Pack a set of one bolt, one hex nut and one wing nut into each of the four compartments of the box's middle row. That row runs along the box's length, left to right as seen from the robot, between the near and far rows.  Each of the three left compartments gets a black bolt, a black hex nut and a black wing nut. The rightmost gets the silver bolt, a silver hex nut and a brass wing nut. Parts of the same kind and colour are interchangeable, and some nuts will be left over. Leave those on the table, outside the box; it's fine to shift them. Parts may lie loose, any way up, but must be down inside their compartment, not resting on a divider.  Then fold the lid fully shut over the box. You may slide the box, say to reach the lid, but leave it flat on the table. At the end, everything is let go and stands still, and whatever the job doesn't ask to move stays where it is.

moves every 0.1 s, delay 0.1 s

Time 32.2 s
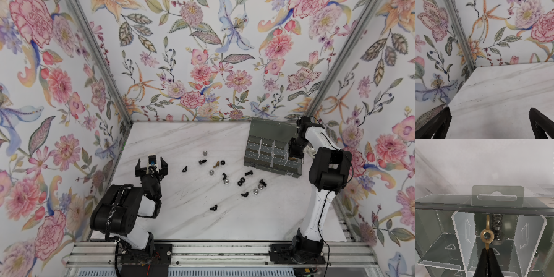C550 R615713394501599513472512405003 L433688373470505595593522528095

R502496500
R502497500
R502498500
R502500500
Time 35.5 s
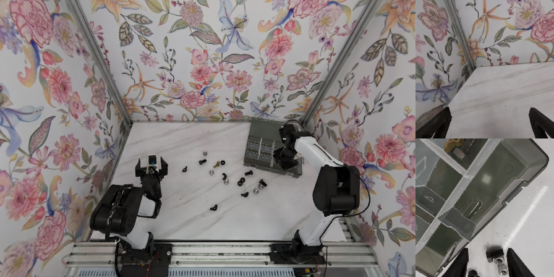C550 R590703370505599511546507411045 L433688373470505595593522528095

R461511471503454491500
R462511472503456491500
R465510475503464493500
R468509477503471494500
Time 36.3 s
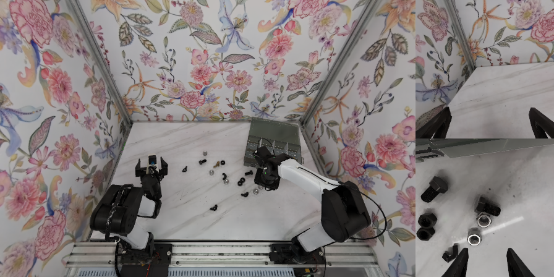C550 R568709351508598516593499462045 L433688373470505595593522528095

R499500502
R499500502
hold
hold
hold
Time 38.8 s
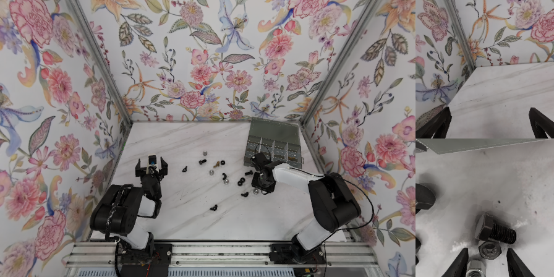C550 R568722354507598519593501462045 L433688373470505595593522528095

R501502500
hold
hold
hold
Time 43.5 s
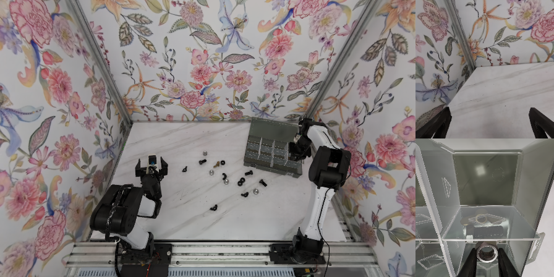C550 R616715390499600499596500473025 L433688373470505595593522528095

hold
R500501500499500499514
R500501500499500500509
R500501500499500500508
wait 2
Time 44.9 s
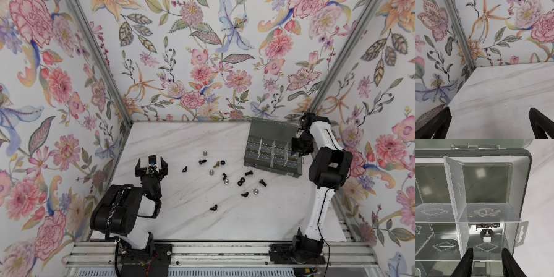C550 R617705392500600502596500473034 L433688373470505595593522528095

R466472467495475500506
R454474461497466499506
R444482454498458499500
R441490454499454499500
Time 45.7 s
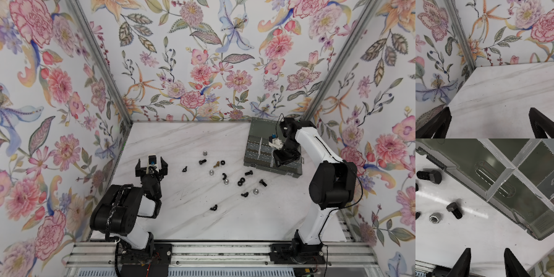C550 R585695366500600495590502544039 L433688373470505595593522528095

R465531480504464500500
R476538490504471500500
R488534499504482500500
R494526505505489500500
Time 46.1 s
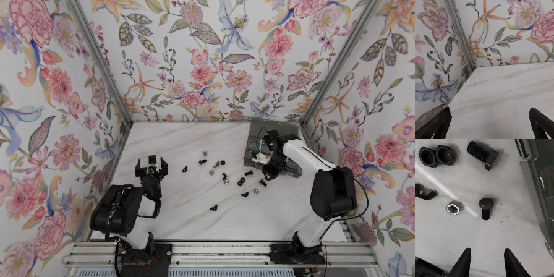C550 R573704356501600495568503573039 L433688373470505595593522528095

R497515508505494500500
R498509506503497500500
R499507502
R499506500
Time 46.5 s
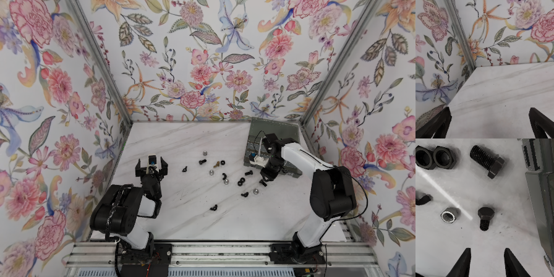C550 R572708358500600499564501577039 L433688373470505595593522528095

R500506499
R500506498
R500506497
R500505497
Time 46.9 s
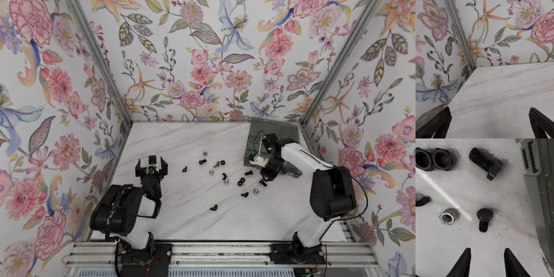C550 R572708358500600499563501577039 L433688373470505595593522528095

R500503499
R500502500
hold
hold
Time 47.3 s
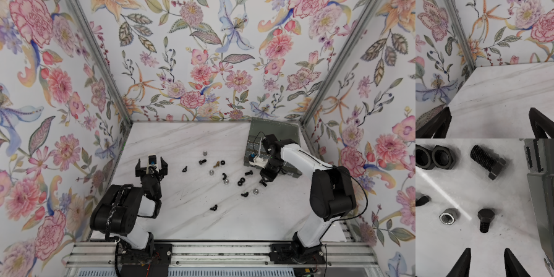C550 R572709358501600499563500578039 L433688373470505595593522528095

hold
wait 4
R500505499
R500510499
R500522500500498500500
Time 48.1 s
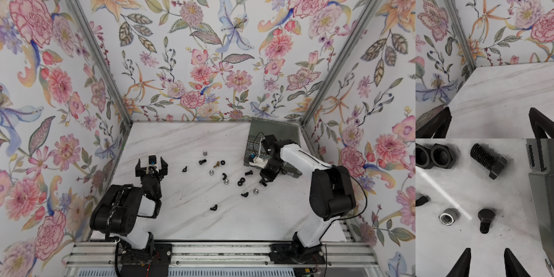C550 R572710357501600498563501578039 L433688373470505595593522528095

R499530502
R499531504
R498526506503499501500
R498517509504499501500
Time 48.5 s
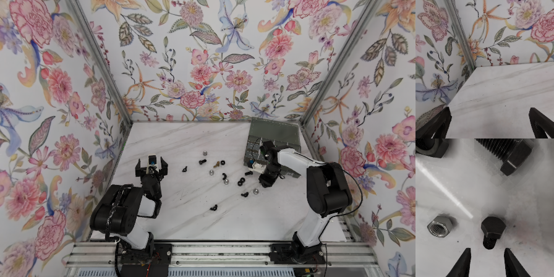C550 R572720355502600495562503578039 L433688373470505595593522528095

R497511509504499501500
R498505508504499501500
R499502505
R499500504
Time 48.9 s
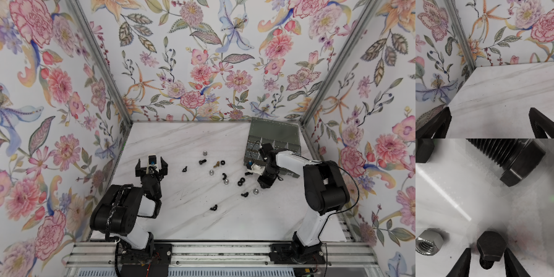C550 R572724356501600497561501579039 L433688373470505595593522528095

R499499503
R500498502
R500498502
R500498501
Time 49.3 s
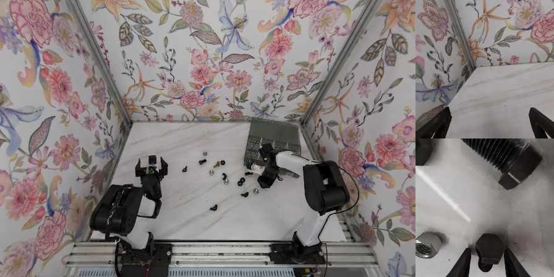C550 R572724357501600499561501579039 L433688373470505595593522528095

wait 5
R500499501500500500461
R500499501500500500461
R500499501500501500483
R500499501500501500485
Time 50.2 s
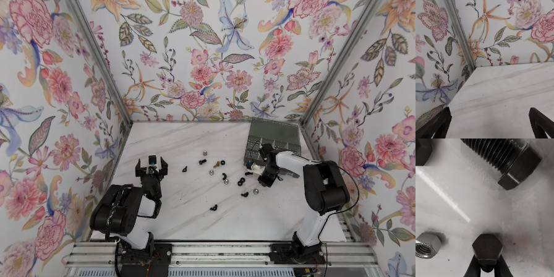C550 R572724357501600499561500579015 L433688373470505595593522528095

R500499501500501500486
R500499501500501500486
R500493501
R500487500
R500471501
R499455502
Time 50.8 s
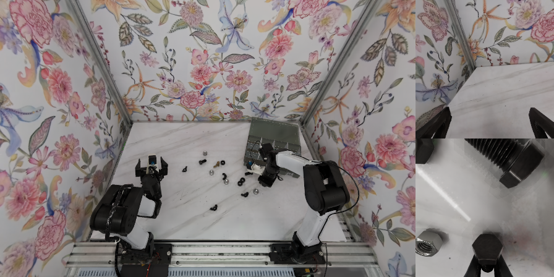C550 R572723357501600498561501579015 L433688373470505595593522528095

R501441503502506500490
R503436501501511500490
R509443502498521500490
R514451505496529500490
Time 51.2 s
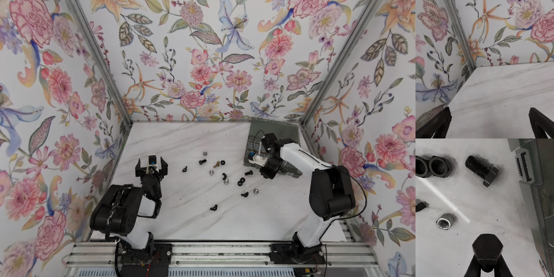C550 R571706361500600503565498576015 L433688373470505595593522528095

R523467515495537500490
R531481523494542500490
R536498532493546501490
R538505538494548501490
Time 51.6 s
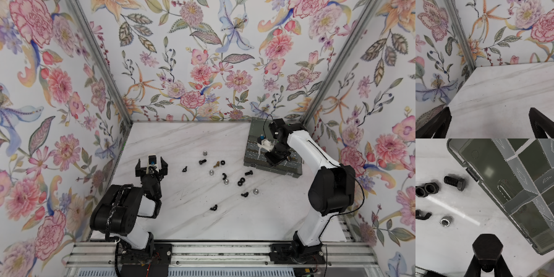C550 R578693370500600504586498551015 L433688373470505595593522528095

R538505543496549501490
R538504546497549501490
R535507542498545501490
R532511536497541501490
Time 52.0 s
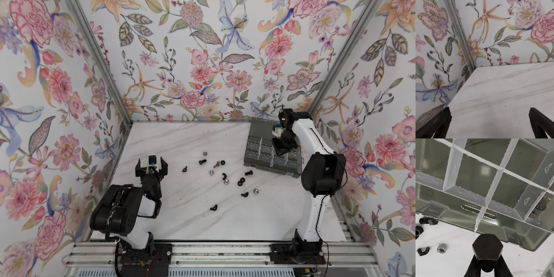C550 R591694387500600502600499506015 L433688373470505595593522528095

R524520524496530501490
R518526517496520501490
R510532506496512501490
R506534503497507501490
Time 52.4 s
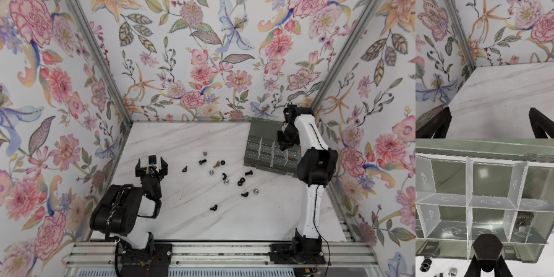C550 R598700396501600501598500479015 L433688373470505595593522528095

R504536503499505501490
R504537505500504501490
R504536506502503500490
R503534507503503500490
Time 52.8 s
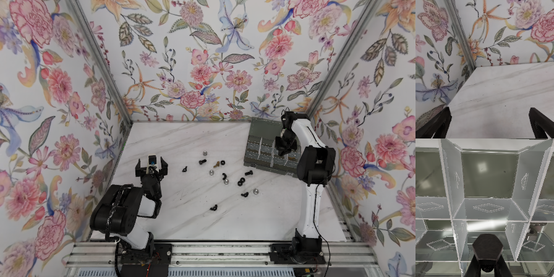C550 R598710395500600496597499476015 L433688373470505595593522528095

R503529507504503500490
R503520508504502500490
R503511509505502500490
R503505507503502500490
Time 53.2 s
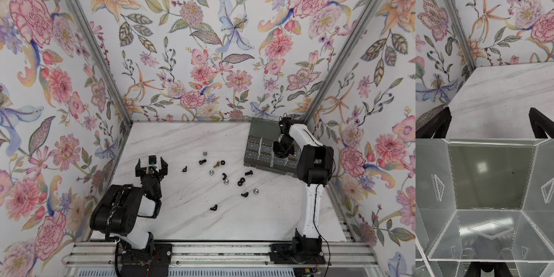C550 R598719395500600496597499475015 L433688373470505595593522528095

R503503505502502501490
R503501504
R503501504
R503501504
R503501504
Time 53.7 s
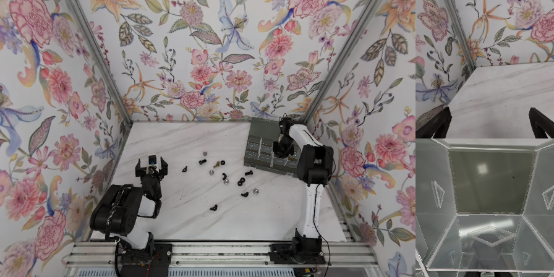C550 R599719395500600498597499475015 L433688373470505595593522528095

R501501503
R500501502
R499501501
hold
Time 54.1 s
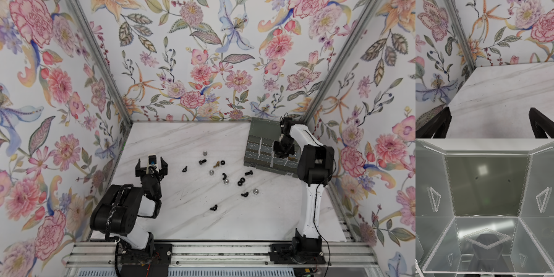C550 R599719396500600498596500474015 L433688373470505595593522528095

hold
hold
R500501500500500500514
R500501500500500500509
R500501500500500500507
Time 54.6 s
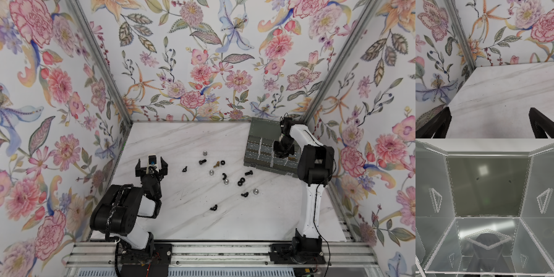C550 R599719396500600499596500474021 L433688373470505595593522528095

hold
hold
hold
hold
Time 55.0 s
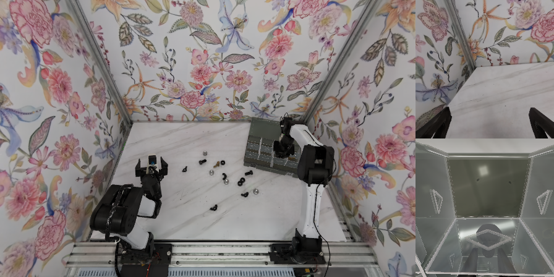C550 R599719396500600499596500474024 L433688373470505595593522528095

R500495499
R500489499
R500472499
R500457497
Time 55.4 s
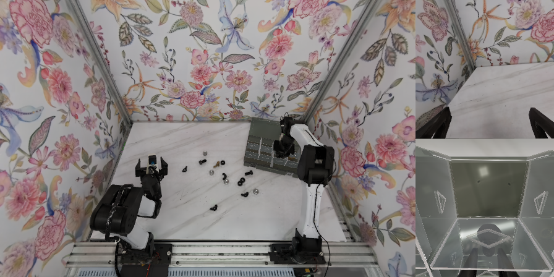C550 R599718397500600500596500474024 L433688373470505595593522528095

R496450491498496500500
R493450483496492500500
R484464470493483499519
R478472464494475499519
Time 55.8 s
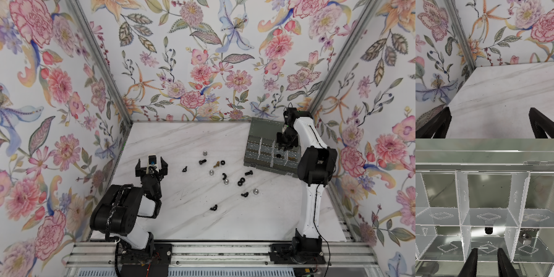C550 R599704399500600503597501475028 L433688373470505595593522528095

R469481459495463499510
R463484457498455499500
R462490461501450499500
R463495466503447499500
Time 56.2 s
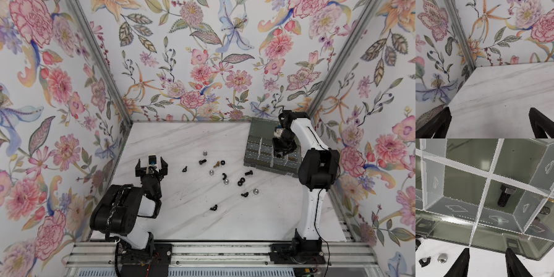C550 R590701386500600495600501507042 L433688373470505595593522528095

R464499470504446500500
R464501471504446500500
R464502470504446500500
R464501470505446500500
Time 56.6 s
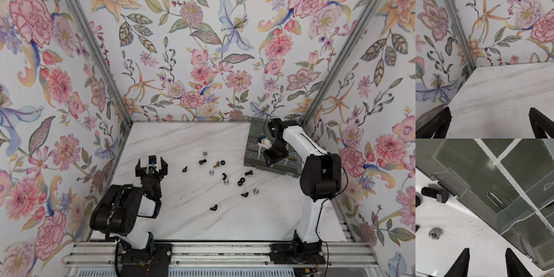C550 R578703374501600494584503555042 L433688373470505595593522528095

R465501469505446500500
R465502469504446501500
R466503469504446500500
R466504468503446500500
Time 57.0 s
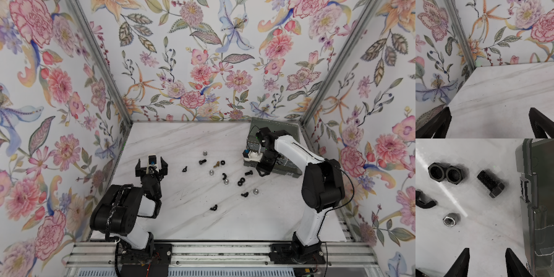C550 R566705362501600496546503589042 L433688373470505595593522528095

R466504467503447500500
R468503468503448500500
R469503468503456500500
R470504468503463500500
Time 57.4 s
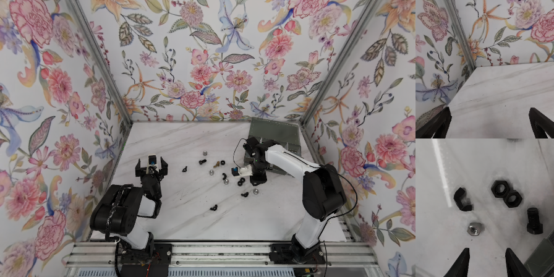C550 R554708351502600497497503600042 L433688373470505595593522528095

R477502474502475500500
R483501480502484500500
R493498489502492500500
R499497492502495500500
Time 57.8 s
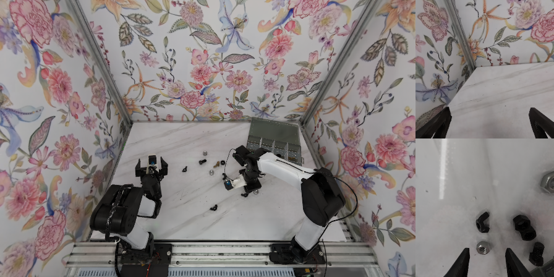C550 R546710343501600498472502596042 L433688373470505595593522528095

R502496494501496500500
R502496494501496500500
R502496493501496499500
R502496493501497499500
